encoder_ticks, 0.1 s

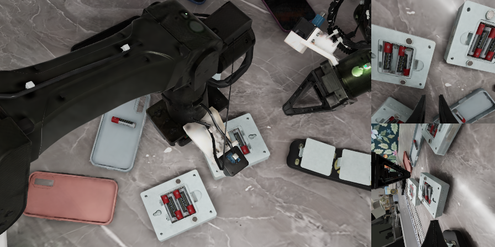R joints 7 115 70 -61 -56 -31, 282 -132 72, -27 80 -53, 33 -44 -83, 0. L joints -46 114 88 -66 7 96, 239 26 69, -12 -5 -99, -60 80 3, 20. Camera 11 13 723, 35 3 -94, 1 -100 -3
2130,3358,2847,1349,1411,1698,0,1524,3350,3048,1303,2127,3145,20

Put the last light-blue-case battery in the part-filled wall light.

2130,3358,2847,1349,1411,1698,0,1573,3287,2997,1312,2087,3087,20
